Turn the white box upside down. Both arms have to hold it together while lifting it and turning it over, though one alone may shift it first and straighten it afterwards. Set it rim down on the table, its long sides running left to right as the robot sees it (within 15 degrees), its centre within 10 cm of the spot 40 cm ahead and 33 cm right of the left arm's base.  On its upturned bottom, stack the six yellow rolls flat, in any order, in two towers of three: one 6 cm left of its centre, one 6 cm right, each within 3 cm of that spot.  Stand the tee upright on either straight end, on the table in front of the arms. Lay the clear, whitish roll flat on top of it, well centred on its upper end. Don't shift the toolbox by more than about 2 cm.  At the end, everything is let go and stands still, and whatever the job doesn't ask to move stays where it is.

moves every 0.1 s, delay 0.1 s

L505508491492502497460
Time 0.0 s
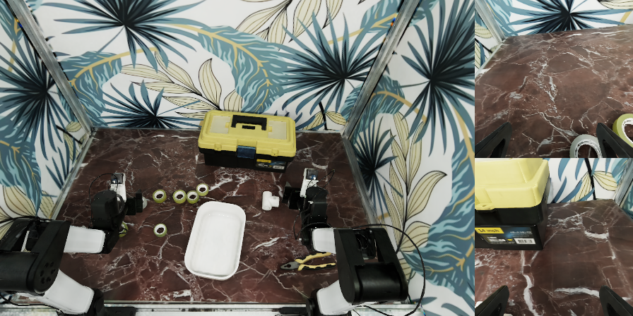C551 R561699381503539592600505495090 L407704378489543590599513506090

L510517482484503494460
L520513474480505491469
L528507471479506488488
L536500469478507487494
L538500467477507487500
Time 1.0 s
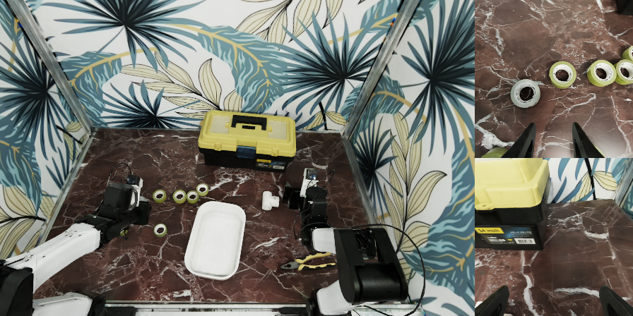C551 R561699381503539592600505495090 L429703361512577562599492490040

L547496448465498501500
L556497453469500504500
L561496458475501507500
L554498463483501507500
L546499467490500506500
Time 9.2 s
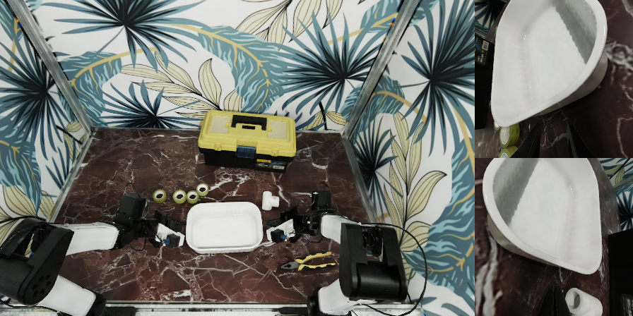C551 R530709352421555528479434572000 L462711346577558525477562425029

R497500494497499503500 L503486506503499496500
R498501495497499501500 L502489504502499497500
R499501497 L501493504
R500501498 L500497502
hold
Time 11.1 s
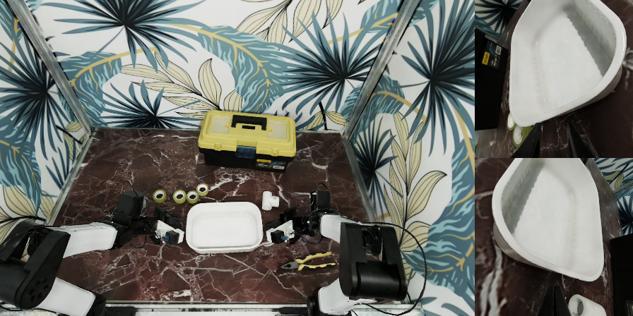C551 R529709350419554524479436574000 L463707348580553527481566427020

R471489491494495512500 L525483489504502492489
R473484485494492515500 L526481484504509489500
R477481481493492515500 L523480485501511489500
R478479479492492515500 L521479483499511489500
R478471478484494518500 L520473482492510486500
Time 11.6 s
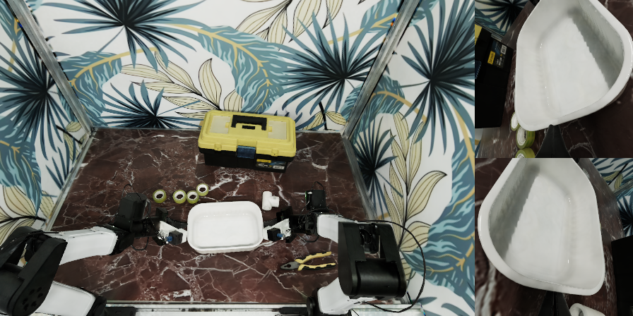C551 R526709350418553523481438576000 L466705348580552531486566427000

R479464479478496522500 L520467481485508482500
R480456482471499525500 L519462481477506478500
R481452484467502527500 L519458483472504475500
R483452485462505527500 L518457484467503474500
R484454484458506527500 L517458483464502475500
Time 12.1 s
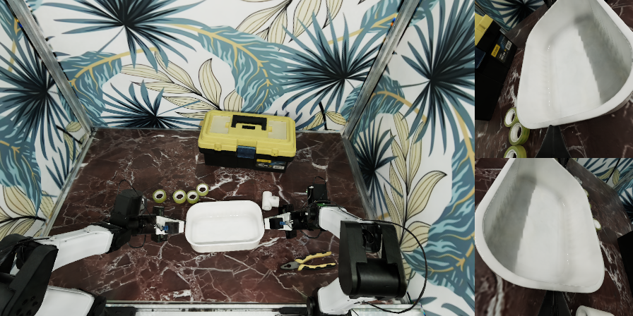C551 R525703349414549516492457590000 L465699347584548528501549413000

R485457485453508525500 L517460484460500476500
R487460487450510523500 L516463483458498478500
R487465488448512520500 L516466484455496480500
R488468488446514518500 L516468485454495482500
R488474488445515516500 L516473487453494483500
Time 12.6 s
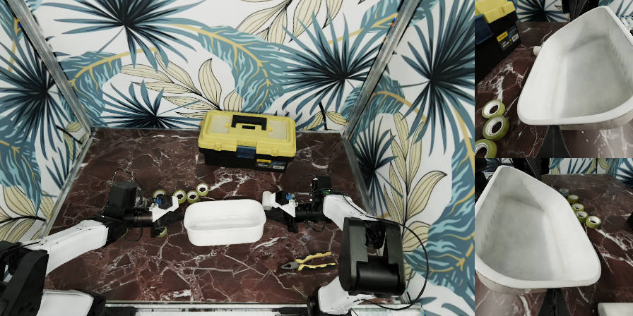C551 R525694349410542510513504599000 L465691347589541522523501403000

R488478489444516515500 L516477487452493484500
R488481488442516515500 L516482486450493484500
R488483489441517515500 L516484485449492484500
R489484490440517514500 L517485485448492485500
R490484490440518513500 L517486486447491485500
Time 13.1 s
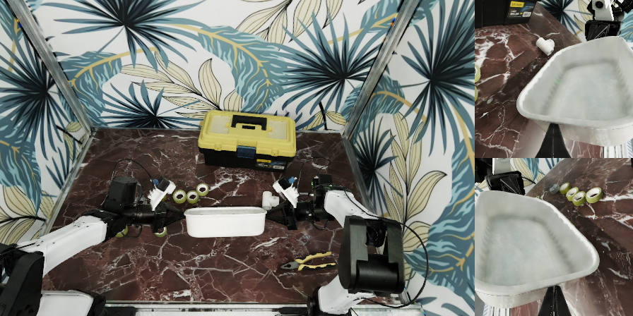C551 R526692346409541507533561572000 L465689347590541518540444427000

R490483491441518512500 L517486487446491486500
R491484491441519512500 L517489487446491487500
R491485492441519511500 L517491486445492487500
R492486493441519510500 L517492486445492488500
R493486494443519509500 L517493485446492489500
